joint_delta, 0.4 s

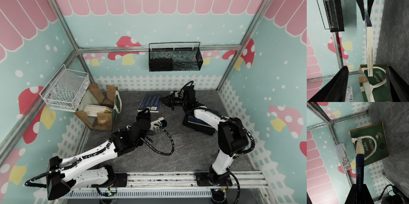R joints 21 102 72 14 -51 92, 411 -6 256, 28 94 -19, -29 -11 -95, 9. L joints -60 63 53 -11 -44 68, 274 78 298, 94 -20 -28, -30 -6 -95, 56. Camera -129 47 890, 64 0 -77, -1 -100 0

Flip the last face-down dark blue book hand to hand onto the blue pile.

R500500500498500500491 L561577492606553516499
